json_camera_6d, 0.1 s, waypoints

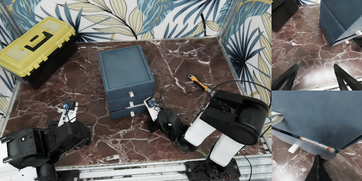R 49 96 827, -52 -35 78, 80 -51 31, 0. L -209 126 668, 7 -20 98, 99 9 -6, 88. Camera 777, 0 -55 -83
{"right": {"position": [0.049, 0.096, 0.827], "rotation": [-0.284, -0.786, -0.549, 0.803, -0.508, 0.311], "gripper": 0.000}, "left": {"position": [-0.209, 0.126, 0.668], "rotation": [0.075, -0.977, -0.201, 0.995, 0.087, -0.055], "gripper": 0.088}}

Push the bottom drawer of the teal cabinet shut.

{"right": {"position": [0.033, 0.078, 0.829], "rotation": [-0.270, -0.771, -0.576, 0.778, -0.527, 0.341], "gripper": 0.000}, "left": {"position": [-0.210, 0.127, 0.669], "rotation": [0.080, -0.977, -0.198, 0.994, 0.093, -0.058], "gripper": 0.089}}
